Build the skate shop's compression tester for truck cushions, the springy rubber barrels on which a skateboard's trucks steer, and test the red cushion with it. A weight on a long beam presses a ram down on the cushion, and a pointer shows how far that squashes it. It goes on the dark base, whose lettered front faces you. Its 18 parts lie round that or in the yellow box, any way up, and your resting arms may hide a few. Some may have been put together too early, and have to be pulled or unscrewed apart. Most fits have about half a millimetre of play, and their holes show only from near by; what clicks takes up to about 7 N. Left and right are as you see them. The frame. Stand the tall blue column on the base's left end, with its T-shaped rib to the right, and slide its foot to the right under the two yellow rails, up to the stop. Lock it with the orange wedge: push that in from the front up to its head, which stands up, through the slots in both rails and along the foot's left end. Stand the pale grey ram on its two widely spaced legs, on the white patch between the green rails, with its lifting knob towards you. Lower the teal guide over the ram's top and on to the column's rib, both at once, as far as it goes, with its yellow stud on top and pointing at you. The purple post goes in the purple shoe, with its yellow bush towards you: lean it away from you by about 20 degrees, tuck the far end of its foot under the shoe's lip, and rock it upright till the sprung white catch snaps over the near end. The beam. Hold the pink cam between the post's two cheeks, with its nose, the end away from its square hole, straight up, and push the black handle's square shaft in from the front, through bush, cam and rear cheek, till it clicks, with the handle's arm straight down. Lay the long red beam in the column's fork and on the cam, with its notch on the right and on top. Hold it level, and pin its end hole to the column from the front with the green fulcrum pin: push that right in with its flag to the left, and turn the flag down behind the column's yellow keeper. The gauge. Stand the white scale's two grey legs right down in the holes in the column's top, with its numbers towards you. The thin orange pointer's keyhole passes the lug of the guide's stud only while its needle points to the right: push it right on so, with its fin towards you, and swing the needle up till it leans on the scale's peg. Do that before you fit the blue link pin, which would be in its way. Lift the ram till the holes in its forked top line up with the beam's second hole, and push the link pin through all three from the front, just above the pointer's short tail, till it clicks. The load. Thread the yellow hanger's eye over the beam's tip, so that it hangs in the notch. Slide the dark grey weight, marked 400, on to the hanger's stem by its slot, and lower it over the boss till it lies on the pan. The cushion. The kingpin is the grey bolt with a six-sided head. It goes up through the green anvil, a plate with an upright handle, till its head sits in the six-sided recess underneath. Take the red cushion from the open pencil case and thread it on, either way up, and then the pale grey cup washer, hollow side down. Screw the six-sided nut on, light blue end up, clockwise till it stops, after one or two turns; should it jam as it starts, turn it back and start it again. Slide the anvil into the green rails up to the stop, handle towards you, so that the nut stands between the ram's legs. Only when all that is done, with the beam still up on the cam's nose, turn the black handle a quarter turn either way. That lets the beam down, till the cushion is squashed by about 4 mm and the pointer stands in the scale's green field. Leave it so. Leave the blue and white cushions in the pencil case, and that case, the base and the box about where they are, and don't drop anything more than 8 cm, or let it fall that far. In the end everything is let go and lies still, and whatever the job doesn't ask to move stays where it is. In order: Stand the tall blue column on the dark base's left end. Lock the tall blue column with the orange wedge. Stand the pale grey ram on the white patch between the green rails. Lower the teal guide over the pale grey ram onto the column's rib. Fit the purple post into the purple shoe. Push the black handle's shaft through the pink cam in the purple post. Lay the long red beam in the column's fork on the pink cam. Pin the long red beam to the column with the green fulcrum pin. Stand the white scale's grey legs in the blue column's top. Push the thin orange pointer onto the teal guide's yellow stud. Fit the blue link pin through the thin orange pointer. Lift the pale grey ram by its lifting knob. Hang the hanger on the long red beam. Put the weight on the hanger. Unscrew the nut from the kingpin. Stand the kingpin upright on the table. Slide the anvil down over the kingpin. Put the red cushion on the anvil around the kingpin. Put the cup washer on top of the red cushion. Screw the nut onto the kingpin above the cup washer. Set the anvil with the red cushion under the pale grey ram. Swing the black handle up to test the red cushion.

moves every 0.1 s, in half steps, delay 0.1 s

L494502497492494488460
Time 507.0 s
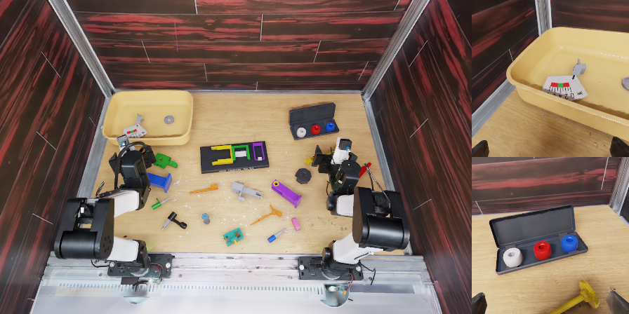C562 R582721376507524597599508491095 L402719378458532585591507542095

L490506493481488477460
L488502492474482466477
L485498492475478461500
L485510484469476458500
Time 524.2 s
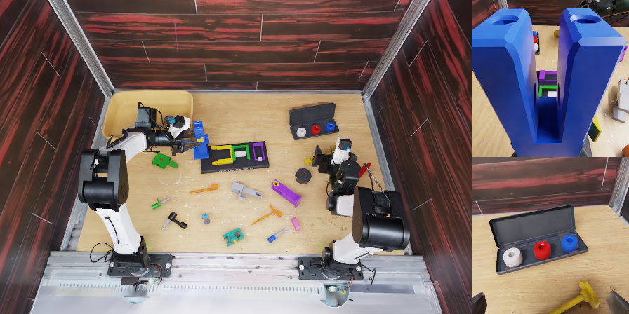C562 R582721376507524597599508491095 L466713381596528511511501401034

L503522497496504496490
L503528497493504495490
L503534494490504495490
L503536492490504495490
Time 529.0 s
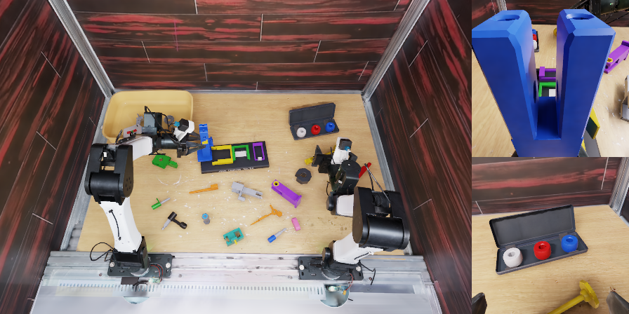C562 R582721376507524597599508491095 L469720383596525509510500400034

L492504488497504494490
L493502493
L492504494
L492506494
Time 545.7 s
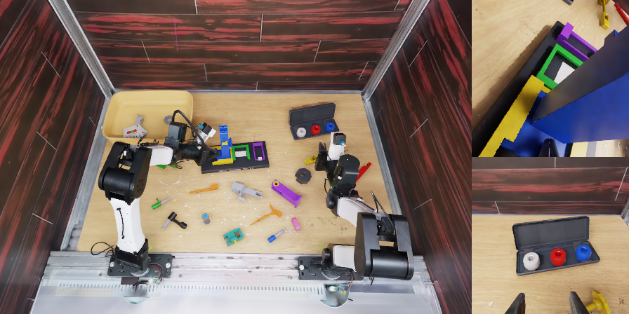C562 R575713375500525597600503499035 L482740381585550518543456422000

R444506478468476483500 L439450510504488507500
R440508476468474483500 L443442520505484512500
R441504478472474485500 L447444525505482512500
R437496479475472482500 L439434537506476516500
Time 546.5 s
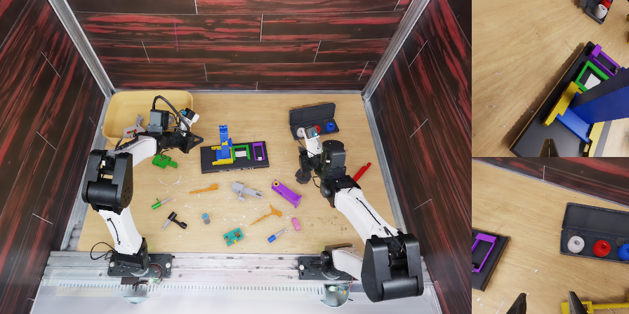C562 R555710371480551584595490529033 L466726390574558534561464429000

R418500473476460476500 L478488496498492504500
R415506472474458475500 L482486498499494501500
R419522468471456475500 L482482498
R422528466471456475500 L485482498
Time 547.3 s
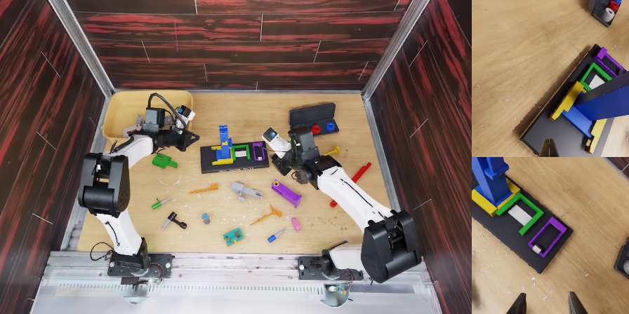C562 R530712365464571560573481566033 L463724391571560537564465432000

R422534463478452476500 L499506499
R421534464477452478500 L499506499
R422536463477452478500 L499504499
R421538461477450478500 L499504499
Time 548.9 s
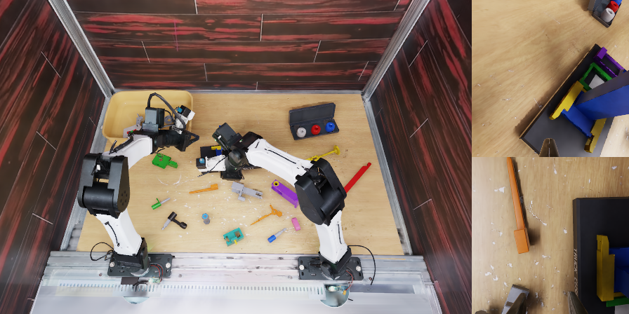C562 R485730356467594509498489599033 L463724390571560537565465432000

R480520472486482491500
R482522468485482492500
R487520468485484492500
R490516471485486492500
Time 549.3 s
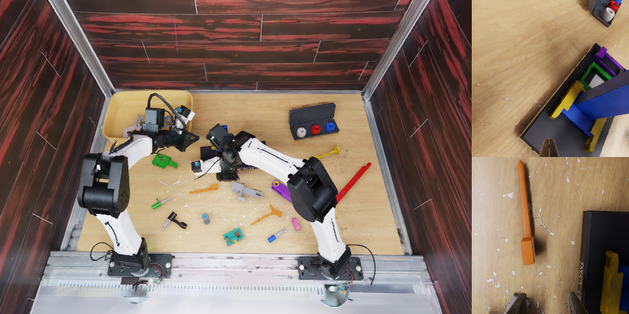C562 R482732355470595505490491599033 L463724390571560537565465432000

R488516473485486492500
R488516473485486492500
R491516470486488494500
R500514470486490494500
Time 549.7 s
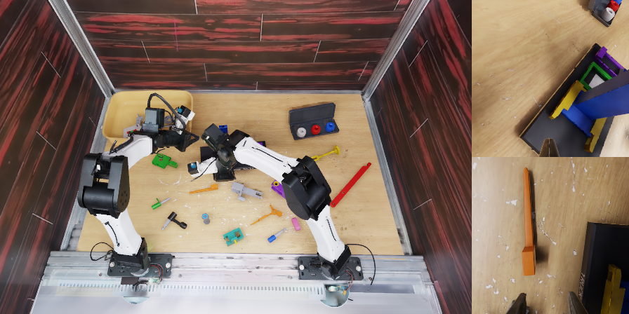C562 R479733355471596503485493599033 L463724390571560537565465432000

R503512473487494495500
R502510476487494495500
R502510479489496494500
R502510479489496494500
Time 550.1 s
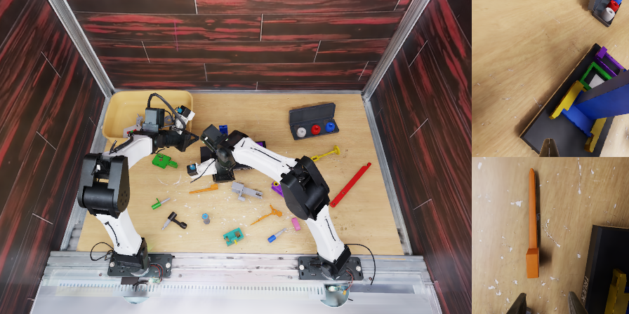C562 R479733354472596501484494598033 L463724390571560537565465432000

R504510478489496497500
R504510478490496495500
R502506485493498498500
R502506490
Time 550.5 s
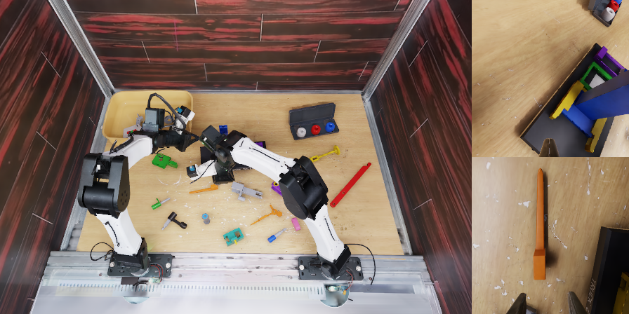C562 R479734352473596499482497598033 L463724390571560537565465432000

R502502496
hold
hold
hold
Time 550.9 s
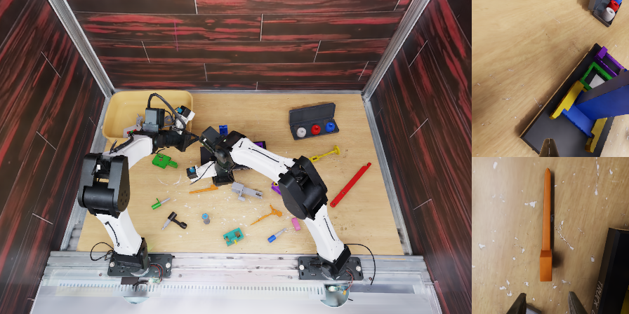C562 R479735351473596496482499598033 L463724390571560537565465432000

R496520498
R492534497
R489544497
R490536498
R489530502
R488524505
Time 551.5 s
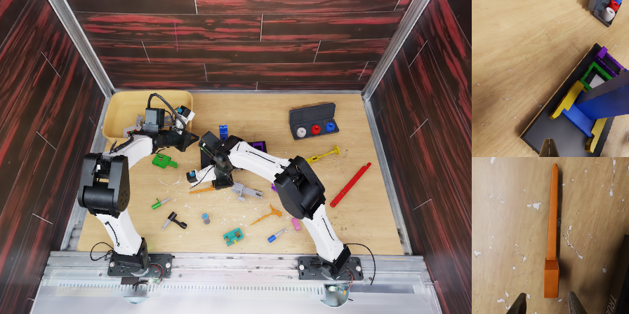C562 R478740349474597495481500598033 L463724390571560537565465432000

R488524505
R491528502
R493528501
R493526501
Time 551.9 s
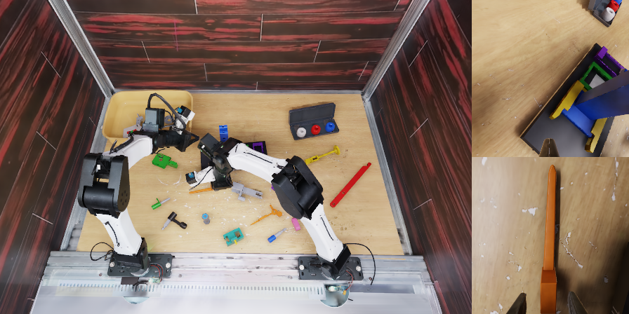C562 R477742350474596496481499598033 L463724390571560537565465432000

R493524501
R493520501
R494514503
R497510503
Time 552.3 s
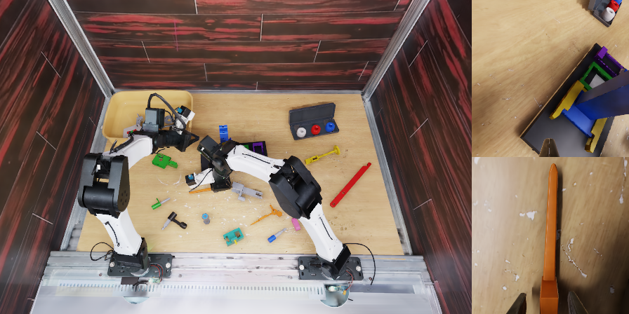C562 R476745350473596496481499598033 L463724390571560537565465432000

R499508501
R499508501
R499508501
R499506501
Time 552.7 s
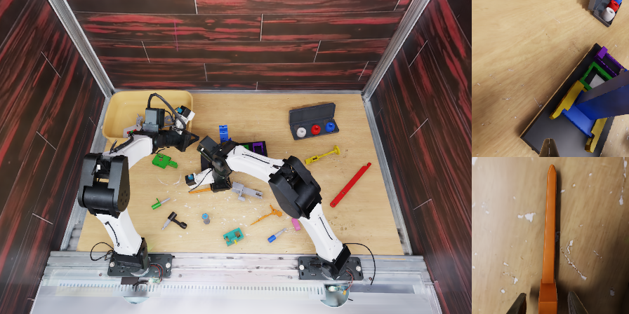C562 R476745350473596496481499598033 L463724390571560537565465432000

R500504503
hold
hold
hold
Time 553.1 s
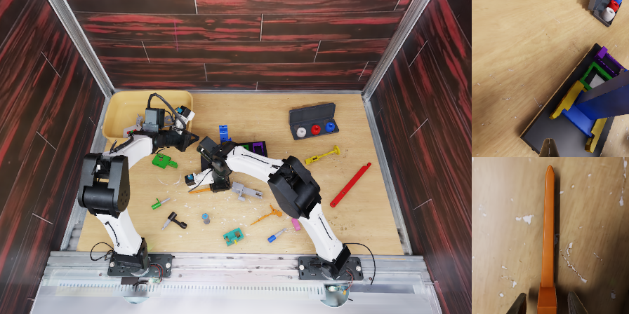C562 R476746350473596496482499598033 L463724390571560537565465432000

hold
R503502500500498500467
R503502500500498500467
R501500501500498500488
R501500501500500500490
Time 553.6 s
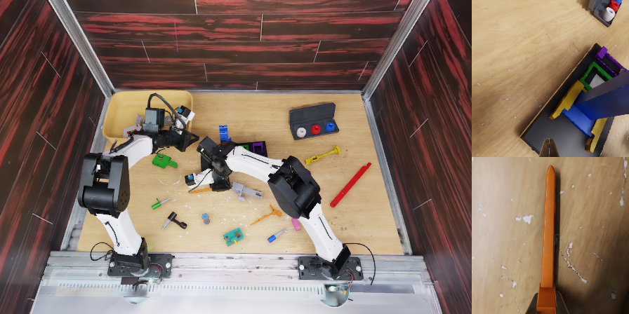C562 R476746350473596496482499598011 L463724390571560537565465432000

R501500501500500500490
R501500501500500500490
R503474500 L463476496498488507500
R503448500 L428452493497476511500
R501438499500504500490 L407436490495468513500
R499430501501510501490 L401420490498466513500
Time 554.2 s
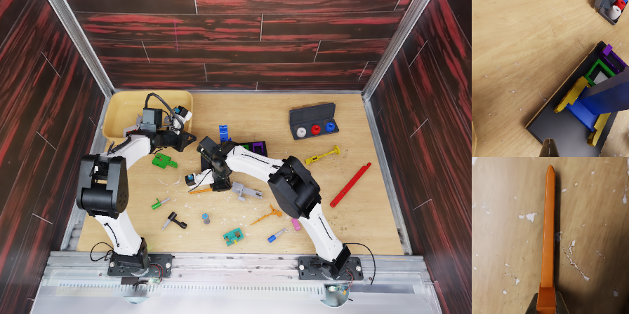C562 R476745349474596495482500598011 L458723390568562539569465436000

R499432501503514503490 L414428487497470514500
R500436500503528503490 L445454488495480510500
R497434503506542503490 L469470493495488507500
R496434501507552505490 L485476498498492504500
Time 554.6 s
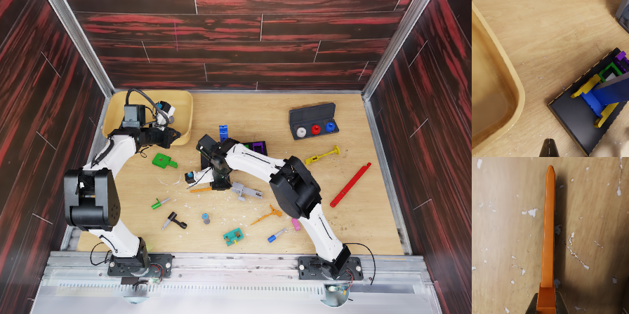C562 R477743349476597494487503599011 L447715389559566547578468446000

R496440498507556505490 L490472501503494503500
R497448500507558505490 L490468504506496503500
R496452504508560506490 L491466505507498502500
R495452507508562506490 L494468505507498502500
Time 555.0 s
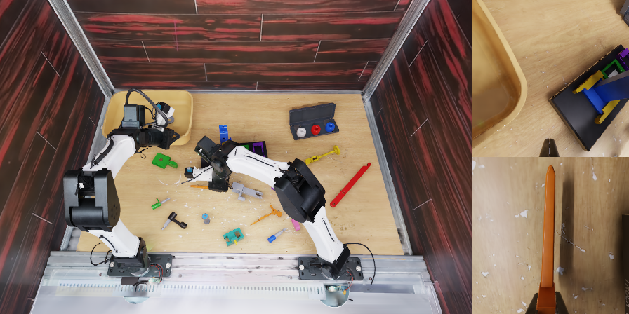C562 R478739347478597501514502599011 L446716388557568546580468449000

R495450507510562507490 L494474505507498502500
R493448507510564507490 L496488501
R494448505510564507490
R494448508510564507490 L497504500
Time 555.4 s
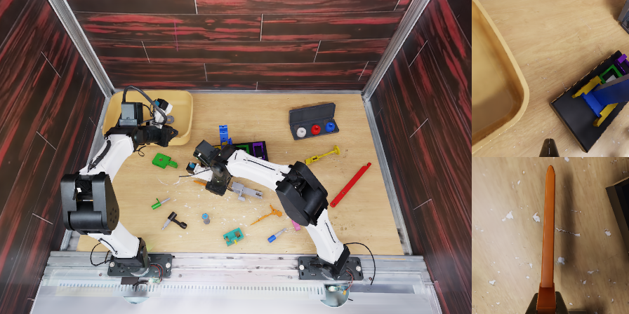C562 R479739346481598507541502591011 L445712389556567549580470449000

R497450508510562507490
R498452507510562507490
R500452506510562507490
R501450504510564507490
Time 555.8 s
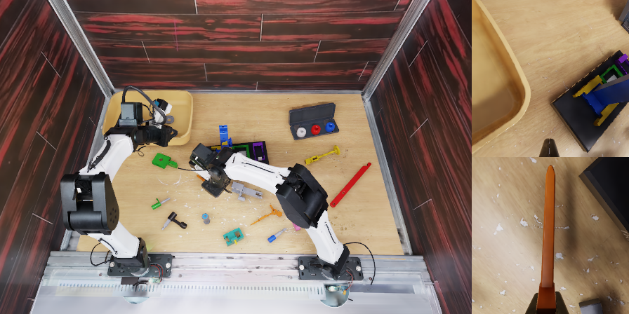C562 R478738346484598512565501576011 L445712389556567549580470449000

R501452504510564507490
R503450506511564506490
R503450506511564506490
R500448508511564506490
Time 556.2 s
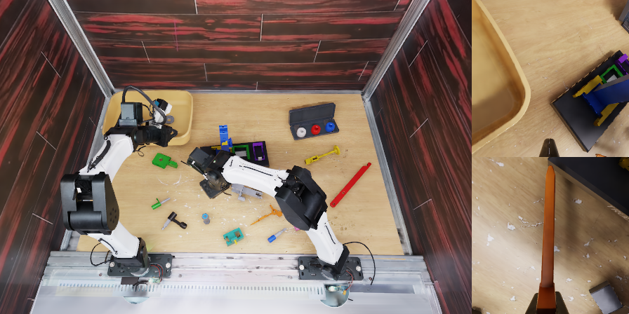C562 R479738345490598516584500555011 L445712389556567549580470449000

R498448510511564506490
R500454511511562506490
R502464509510562502490
R505480509508552500490
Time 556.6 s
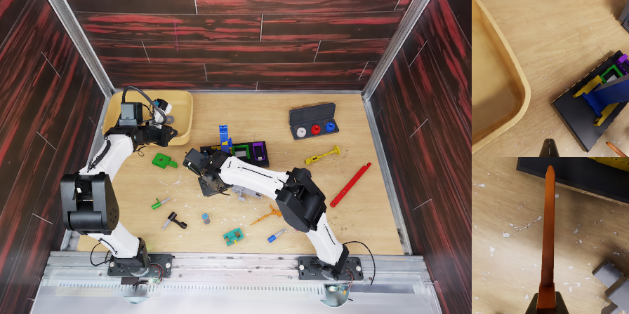C562 R479734344494598520596500529011 L445712389556567549580470449000

R505492512508544500490
R505504514507528499490
R504506516507518499490
R501506516507510499490
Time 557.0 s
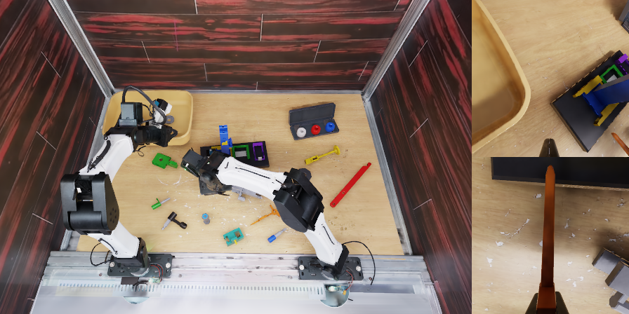C562 R479734344497598521599500512011 L445712389556567549580470449000

R501504518508508500490
R499506520508506500490
R499510520508506500490
R501510518508504500490
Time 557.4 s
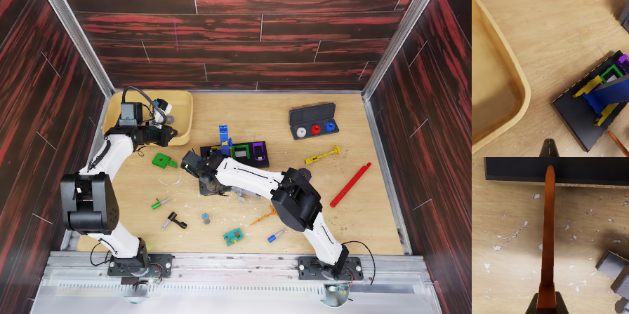C562 R479737345498598521600500510011 L445712389556567549580470449000

R502504517507504499490
R501496516508504500490
R501492516508504500490
R501490516508504500490
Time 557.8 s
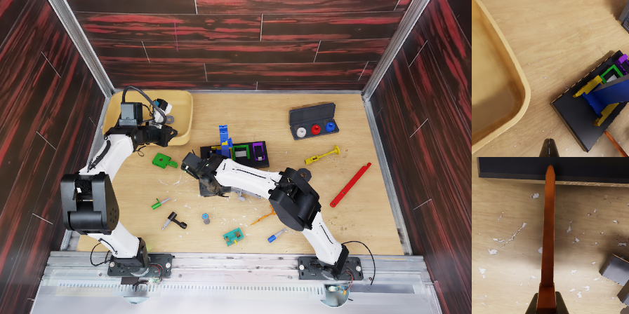C562 R479739345498598521600500510011 L445712389556567549580470449000

R502490514508504500490
R501490513507504499490
R501492510506502500490
R501492507
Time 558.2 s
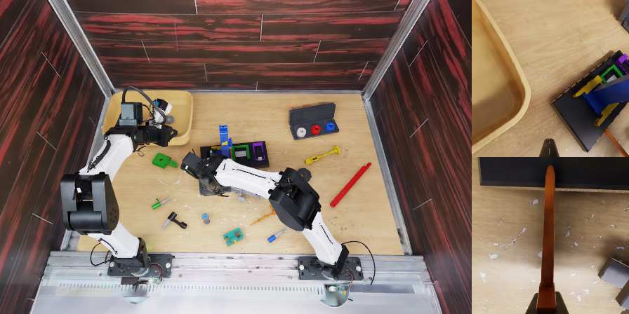C562 R479739346499597523600499509011 L445712389556567549581470449000

R498492504
R500494503
R499494501
R499494501
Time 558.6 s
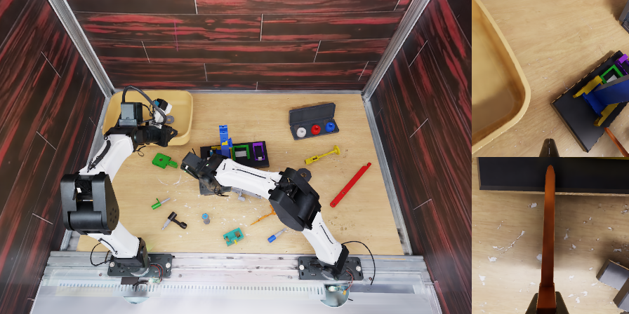C562 R479738347499597524600499508011 L445712389556567549580470449000

R499494501
R499494501
R499494501
R497494500
R497494500
R497494500
R497494500
R497494500
R497494500
R497494500
R497494500
R499496499
R499496499
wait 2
R500502500
R499506501
R500512503
R500516503
R501520504499502499490
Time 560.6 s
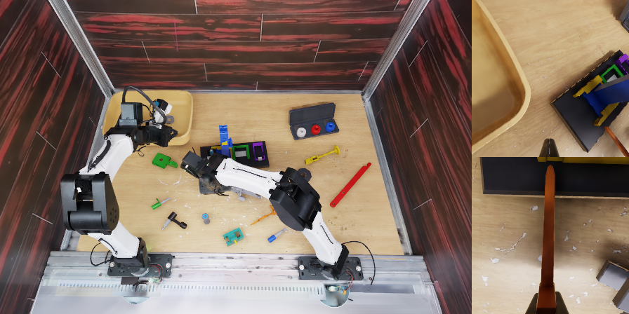C562 R479738347498597525600500508011 L445712389556567549581470449000

R503526503
R506526503
R504524502
R505526506
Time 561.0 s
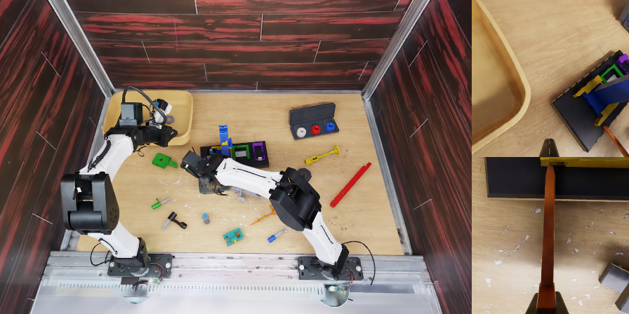C562 R478738347497597525600501508011 L445712389556567549581470449000

R507526507
R507526507
R504526504
R503526503
